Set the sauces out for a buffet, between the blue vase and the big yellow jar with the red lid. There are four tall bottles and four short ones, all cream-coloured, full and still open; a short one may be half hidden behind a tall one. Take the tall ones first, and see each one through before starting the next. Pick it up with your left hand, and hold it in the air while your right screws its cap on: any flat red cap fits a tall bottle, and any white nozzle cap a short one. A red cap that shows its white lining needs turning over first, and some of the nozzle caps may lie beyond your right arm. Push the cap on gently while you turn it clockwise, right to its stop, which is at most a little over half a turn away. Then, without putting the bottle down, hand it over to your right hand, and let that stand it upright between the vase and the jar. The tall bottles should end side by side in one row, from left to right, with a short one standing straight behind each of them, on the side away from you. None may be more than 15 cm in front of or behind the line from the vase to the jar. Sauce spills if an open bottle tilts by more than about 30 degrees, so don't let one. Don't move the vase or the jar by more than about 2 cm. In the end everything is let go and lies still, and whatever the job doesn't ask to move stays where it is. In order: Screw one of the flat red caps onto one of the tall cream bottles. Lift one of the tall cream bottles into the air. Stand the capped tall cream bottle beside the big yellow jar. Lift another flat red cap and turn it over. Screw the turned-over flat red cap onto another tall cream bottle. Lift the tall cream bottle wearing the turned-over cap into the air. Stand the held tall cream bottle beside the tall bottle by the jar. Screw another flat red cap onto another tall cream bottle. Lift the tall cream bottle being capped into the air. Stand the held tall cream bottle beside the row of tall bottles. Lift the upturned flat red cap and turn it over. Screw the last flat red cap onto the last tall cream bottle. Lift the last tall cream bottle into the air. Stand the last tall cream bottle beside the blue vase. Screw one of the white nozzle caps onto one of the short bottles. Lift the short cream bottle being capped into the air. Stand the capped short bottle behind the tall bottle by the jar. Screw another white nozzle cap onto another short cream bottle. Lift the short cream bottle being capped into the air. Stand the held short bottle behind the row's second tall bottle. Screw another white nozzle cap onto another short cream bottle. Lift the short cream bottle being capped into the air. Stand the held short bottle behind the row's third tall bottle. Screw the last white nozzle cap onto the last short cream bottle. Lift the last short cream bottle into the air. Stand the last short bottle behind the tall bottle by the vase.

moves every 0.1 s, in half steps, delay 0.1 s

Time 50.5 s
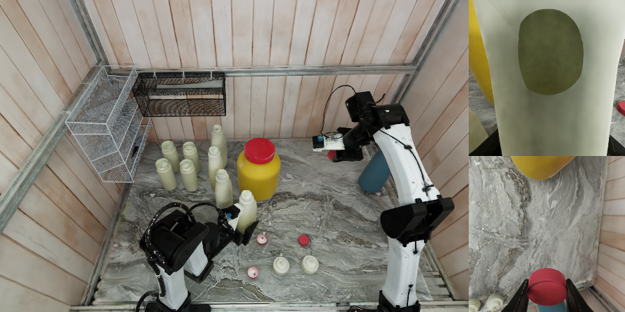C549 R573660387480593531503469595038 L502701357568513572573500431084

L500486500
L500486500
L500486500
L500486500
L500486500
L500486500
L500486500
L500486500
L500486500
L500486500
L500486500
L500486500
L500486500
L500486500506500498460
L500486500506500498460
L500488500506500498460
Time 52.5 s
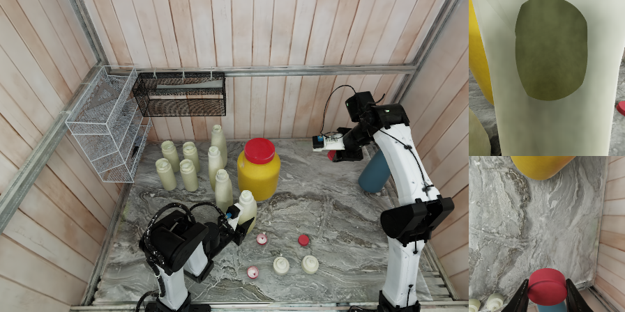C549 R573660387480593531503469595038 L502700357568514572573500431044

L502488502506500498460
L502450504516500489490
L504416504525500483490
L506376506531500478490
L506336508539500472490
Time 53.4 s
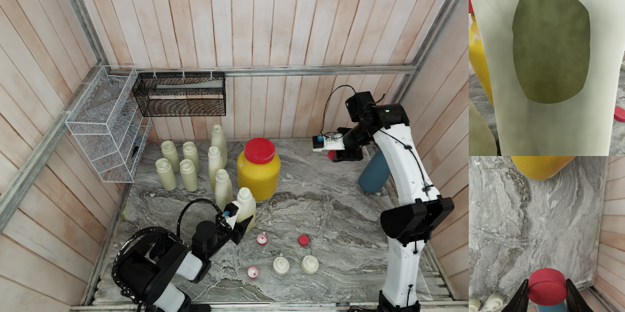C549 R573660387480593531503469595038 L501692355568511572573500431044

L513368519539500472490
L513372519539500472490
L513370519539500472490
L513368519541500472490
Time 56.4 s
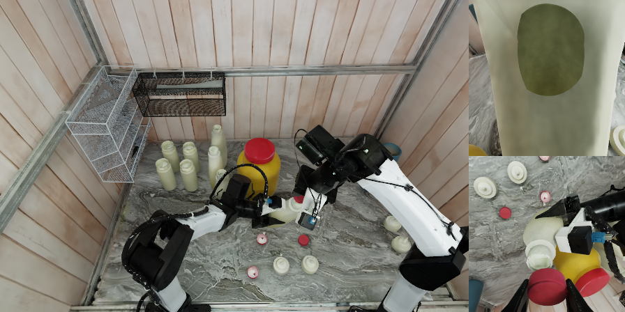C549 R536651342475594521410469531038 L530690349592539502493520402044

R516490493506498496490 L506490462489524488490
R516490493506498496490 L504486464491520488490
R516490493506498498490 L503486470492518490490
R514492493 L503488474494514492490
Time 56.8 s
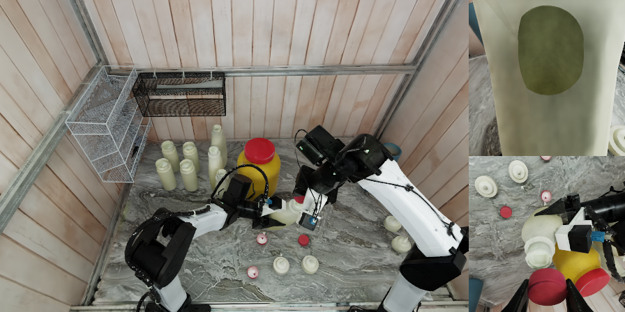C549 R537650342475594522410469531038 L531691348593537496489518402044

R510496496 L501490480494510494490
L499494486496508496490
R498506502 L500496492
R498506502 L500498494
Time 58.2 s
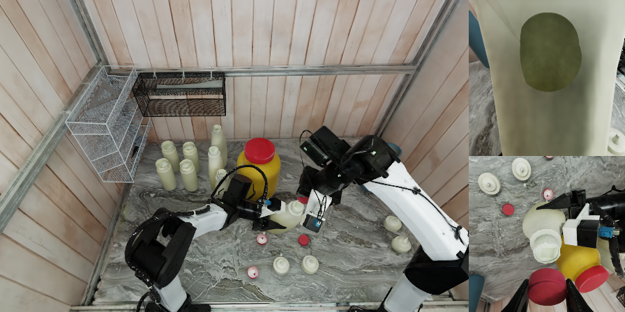C549 R538649341476594524409469529038 L531689344593534490483516403044

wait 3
R493502488498500498490
R487508479
R485518477496502496490
R487528483496504494490
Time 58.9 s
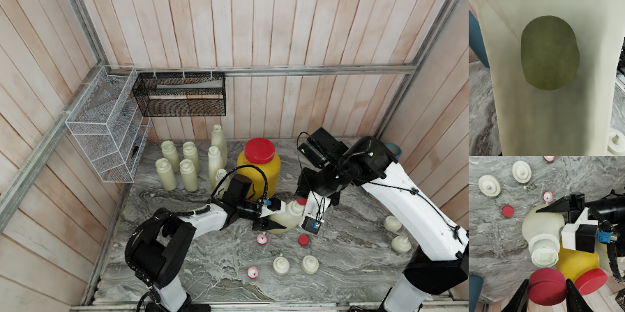C549 R536650339476595522408471528038 L531689344593534490483516403044

R494532496496506492490
R494532506496506492490
R493534512498506496490
R491538512498504496490
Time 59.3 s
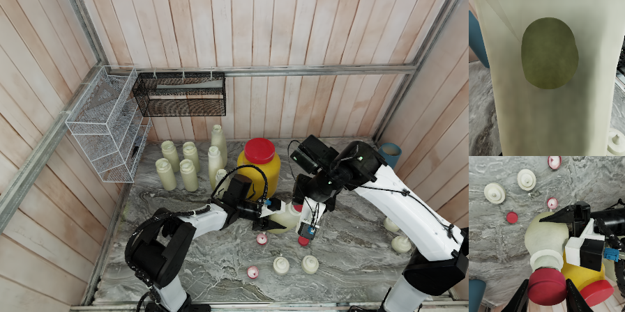C549 R536654338480596519408475529038 L531689344593534490483516403044

R493538512
R490532510
R492528508
R488528509 L502492504
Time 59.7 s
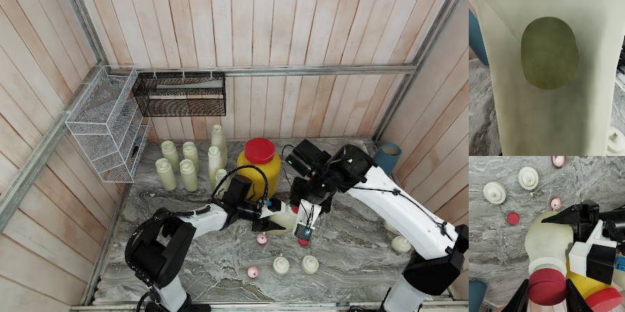C549 R535659339482597519407477530038 L531690344593536490484514402044

R488528509 L504488504504500494490
R486526507488546511490 L504486502504502494490
R486524507479592519490 L504486500502502492490
R488522505471628527490 L504486500502502492490
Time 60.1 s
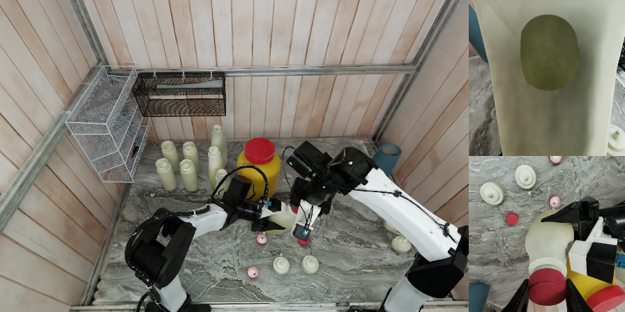C549 R535660340482596520414475544038 L531691345592537491485515402044

R488522505467646532490 L504486500502502494490
R488524503464656534490 L504486498502502494490
R488522503464660536490 L504488500504502494490
R488522503462664536490 L504488500504502494490
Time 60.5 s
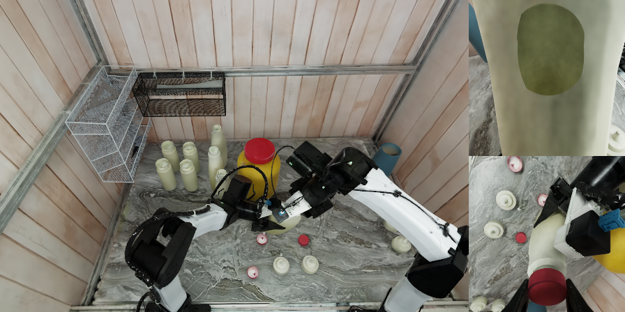C549 R535660340481596521458473587038 L531691345592537491485514402044

R490518502462666536490 L504488500504502494490
R490518504462670534490 L504488500504502494490
R492518504462670534490 L504490500502502494490
R490518504454704540490 L504490500
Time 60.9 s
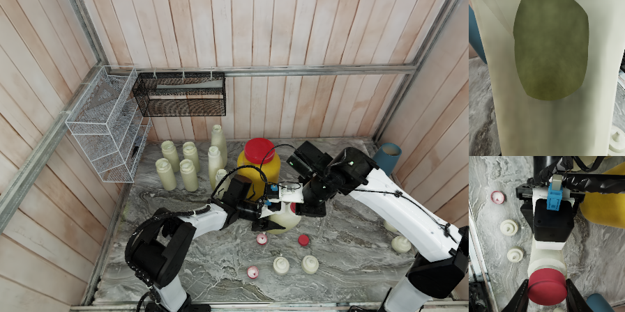C549 R535660339480596520511482598038 L531690345593536491484515402044

R492518504448738549490 L502490500
R492522506448738547490 L502492500
R500500500500500500490 L502490510506496498490
R500500500500500500490 L503488524510490498490
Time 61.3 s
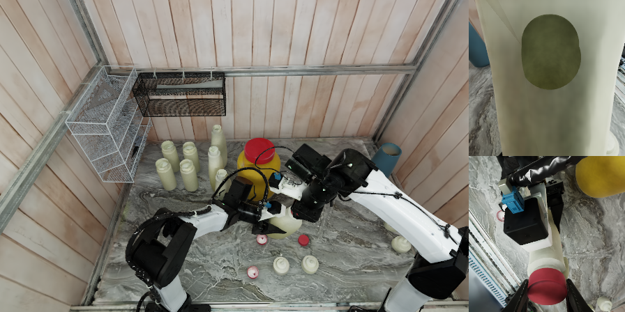C549 R535660336482597516552495585038 L531691340592534483479510403044

R498500506 L501488530512490497490
R496502502 L501490522510492498490
R496502502 L501492520510494498490
R498502500 L501492518510494498490
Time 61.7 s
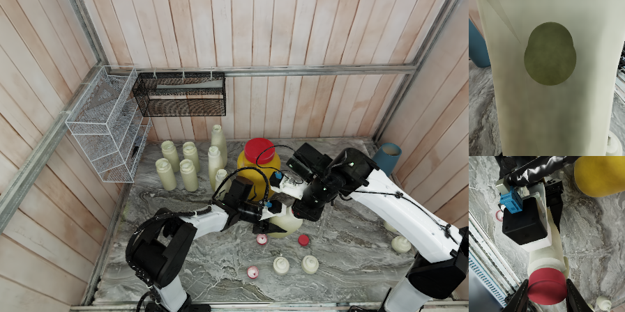C549 R536659337482597518550494587038 L532690342593534486481512403044

R498504500 L501492516508496500490
R498504498 L501494514508496500490
R498504498 L501494512508496500490
R498504498 L501494512506496500490
R494492502502502506490 L497516512502492506490
R490478506507502512490 L491540512497490512490
R490480504506502510516 L490538510497490512490
R490480504506502510516 L490538510497490512490
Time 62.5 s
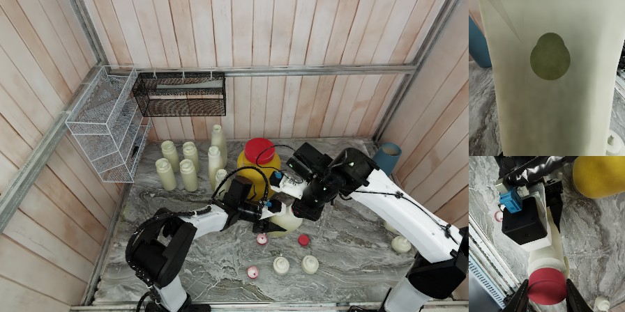C549 R536659337482597519549493587038 L532690343593534487482513403044

R490480504506504510515 L492538508497490512490
R492480504506500510500 L494534498498496510490
R494482498504496508500 L496536492496500510490
R494482498504496506500 L496536490496500510490
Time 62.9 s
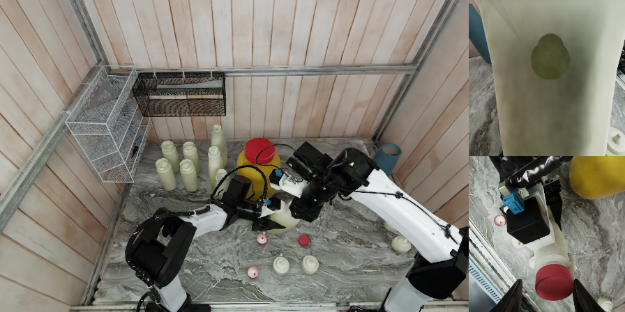C549 R535659338481596520553493585053 L531690345593535491486513402044

R496482498504494506500 L496536490496500510490
R502472492502494508537 L501502484488512495490
R505462484502494510537 L507468478479522479490
R502440490507486518520 L511434471470534463490
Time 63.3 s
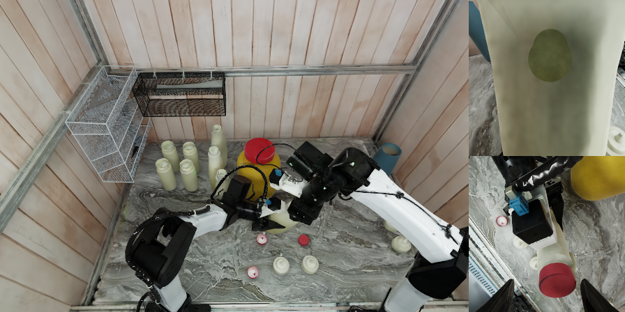C549 R534658338479596520552494585079 L531691346593536492487512402044

R498426496511476525500 L514402467468544449490
R496432508509468530500 L517406469478542453490
R501446516507462530500 L513418469490538462490
R501464522505460528500 L507442470499532472490
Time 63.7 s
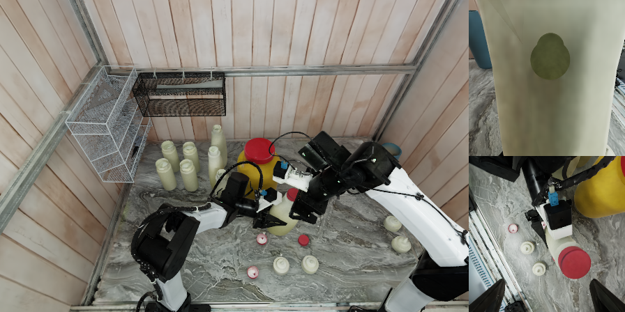C549 R533648337464591520543497590089 L532685346596522483483497401044

R495474522507456530500 L503464472501528482490
R491476520509456530500 L501480474501522486490
R489480521509458530500 L499486478502520490490
R491486514507464524500 L499490482502516492490
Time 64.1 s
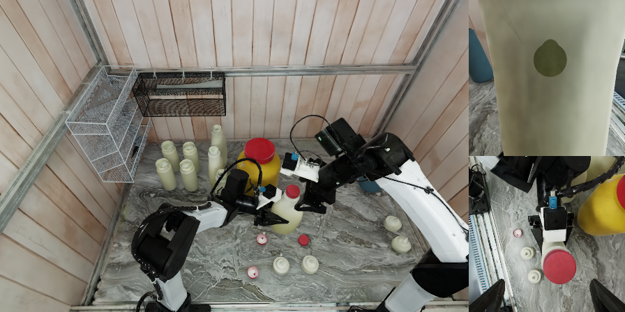C549 R534644341449585514527501596089 L533680344596515477477498403044

R492494510507470520500 L499492486502514494490
R494500508505478512500 L500494490502510496490
R496506508502486508500 L500498492502506496490
R498506508500492504500 L500502496
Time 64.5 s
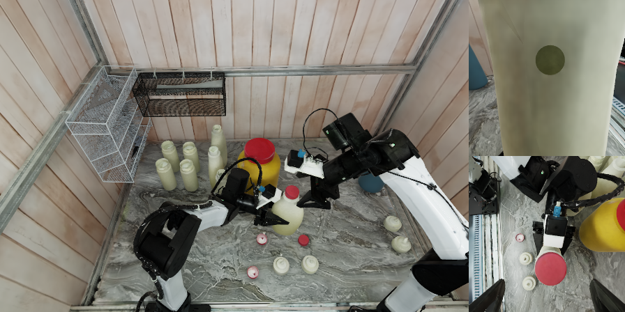C549 R533642342440579509514500599089 L533678342595512471471500404044

R500508508 L498504498
R500510510 L498508498
R502510510 L498510500496498504490
R500510510 L498510500496496504490
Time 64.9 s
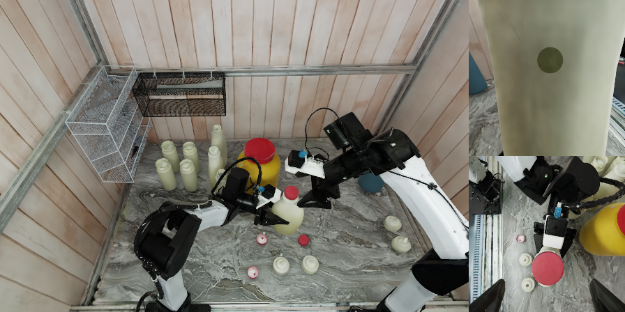C549 R533641342438578508512499599089 L533677342595511470470502405044

R500510506 L498510500496496504490
R498510504 L498510500496498504490
R498508504 L498510500496498504490
R500504502 L498510500496498504490
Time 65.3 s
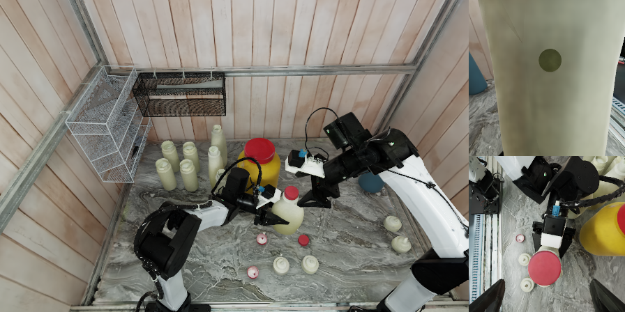C549 R533643343439579507512500599089 L533678342595511470469502405044

L500508500
L500506502
L500504502
hold
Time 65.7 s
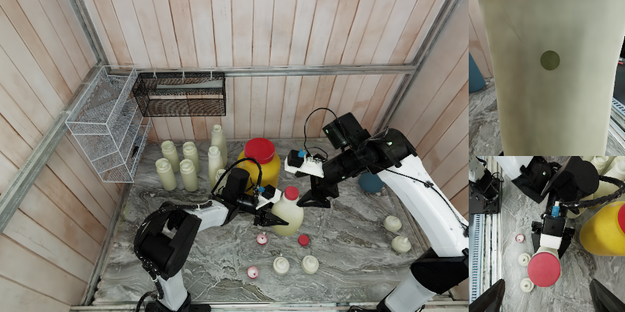C549 R533643343439579507512500599089 L533678342595511470469500405044

hold
hold
R496502504504500502500
R490506508506500504500
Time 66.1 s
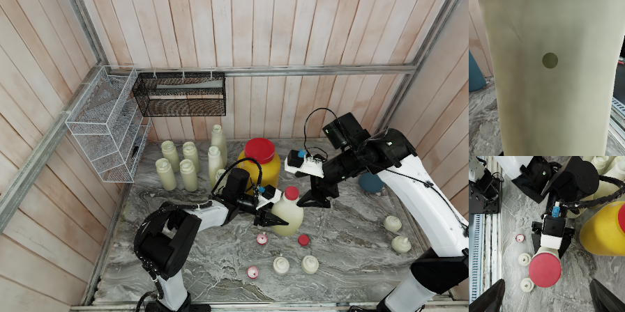C549 R533643343439579507512500599089 L533679342595512470470500405044

R484520509506500504500
R480526507508500504500
R480532501508500504500
R478532497508500504500
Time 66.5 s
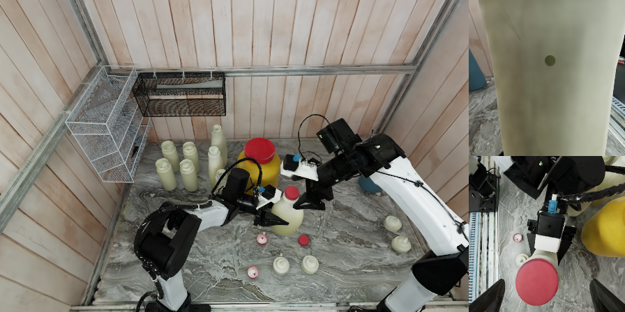C549 R532652345440580506512502599089 L533679342595512470470500405044

R480526495508500504500
R482518497508500504500
R488506499508502504500
R492498496508502502500
